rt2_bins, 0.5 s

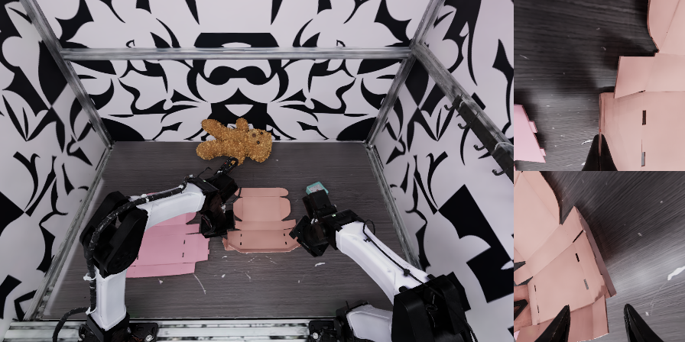R 242 -198 98, 28 23 -93, -56 -75 -35, 51. L 283 36 44, -7 -20 -98, 12 -97 19, 0. Camera -120 -52 878, 63 -2 -78, -1 -100 1

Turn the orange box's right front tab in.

0 127 150 128 128 128 129 114 128 128 128 128 128 128 255
